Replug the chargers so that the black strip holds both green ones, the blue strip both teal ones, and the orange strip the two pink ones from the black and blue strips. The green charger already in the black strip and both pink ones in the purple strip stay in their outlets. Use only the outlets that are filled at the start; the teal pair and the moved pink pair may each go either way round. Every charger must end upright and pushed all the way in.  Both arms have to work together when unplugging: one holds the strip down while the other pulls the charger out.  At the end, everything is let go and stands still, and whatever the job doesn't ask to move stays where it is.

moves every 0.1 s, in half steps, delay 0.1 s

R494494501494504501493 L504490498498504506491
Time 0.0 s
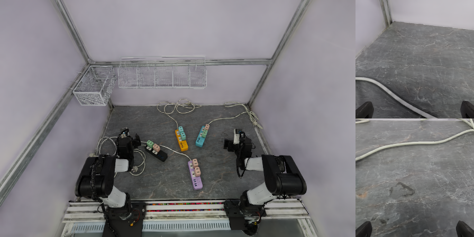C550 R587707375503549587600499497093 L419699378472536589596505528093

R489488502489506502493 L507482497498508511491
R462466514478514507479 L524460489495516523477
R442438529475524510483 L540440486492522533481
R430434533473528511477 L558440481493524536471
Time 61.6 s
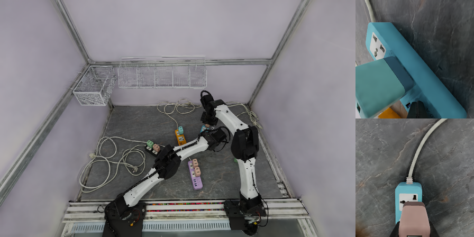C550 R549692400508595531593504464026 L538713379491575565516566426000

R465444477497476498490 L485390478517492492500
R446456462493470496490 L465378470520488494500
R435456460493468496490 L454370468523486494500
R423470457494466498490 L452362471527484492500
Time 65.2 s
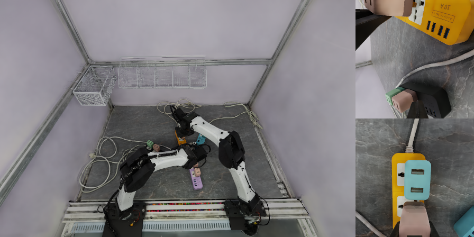C550 R506701381491595529596500529027 L492699354464562570529579446000

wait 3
R502502504
R504504505
R505506503501500498490
R505508503
R505510503499502497490
R505510503
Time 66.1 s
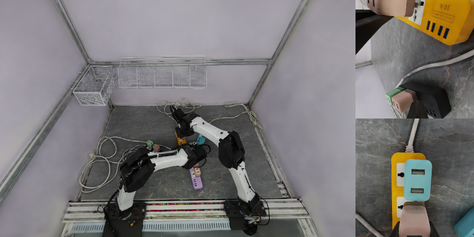C550 R506702381491595529596500529027 L492699354464562570529579446000

R505514503498502496490
R505516503
R505516503
R503514502
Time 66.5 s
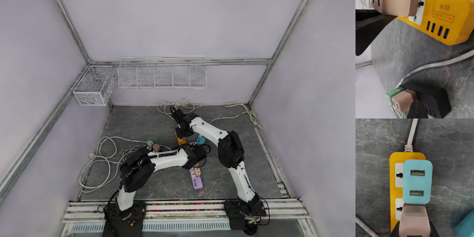C550 R506704381492596528596499529027 L492699354464562570529579446000

R504512501
R504510501
R504508501
R504506501
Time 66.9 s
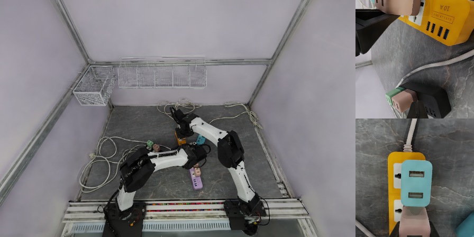C550 R506705381492596528596499529027 L492699354464562570529579446000

R504504501
R504504501
R504504501
R503504499
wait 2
R502504501
R499508502503500502490
R499512502
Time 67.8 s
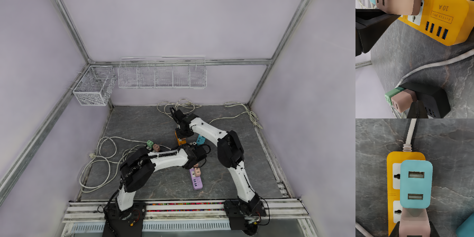C550 R506706381492596528596499529027 L492699354464562570529579445000

R499512502
R500516500
R501518498500500500490
R500514500
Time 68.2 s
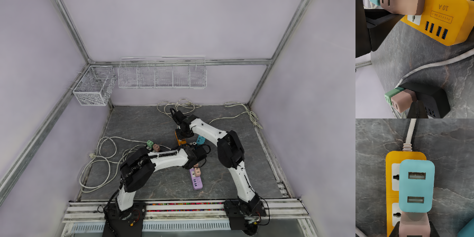C550 R507707381492595529596499529027 L492699354464562570529579445000

R501520498498500499490
R501526496497500498490
R501526496
R501526496
R501526496
R501526496
R501526496
R501526496
R501526496
R502526497
R501526496
R501526496
R501526496
R502526497
R501526496
R501526496
R500508500500502500490
R498490503505504503490
R497488505505504503490
R497486505505504503490
R497484505505502503522
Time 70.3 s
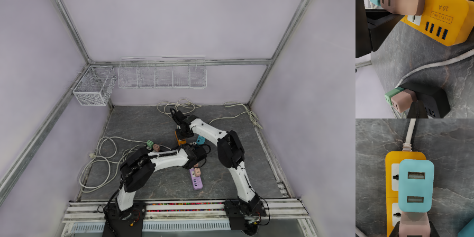C550 R507707381492595529596499528027 L492699354464562570529578445000

R497484505505502503522
R497476505505502503519
R498468503
R499458502 L498490499
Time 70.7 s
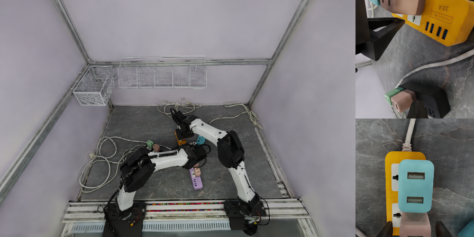C550 R506707381492595529596500528047 L492699354464562570529578445000

R499446502 L498482499
R499430502503502502500 L513462516
R498414503505502503500 L527446535
R494404513509502504500 L544460553
